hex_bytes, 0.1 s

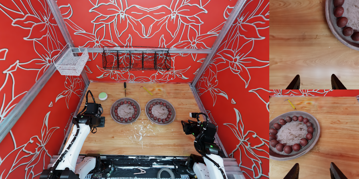R 366 724 339, -14 51 85, 99 7 12, 47. L -239 729 338, -1 92 40, 100 1 -1, 51. Camera 861, 0 75 66, 100 -1 0

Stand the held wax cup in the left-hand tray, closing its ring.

80080080080080080084A8068068048037F7807781
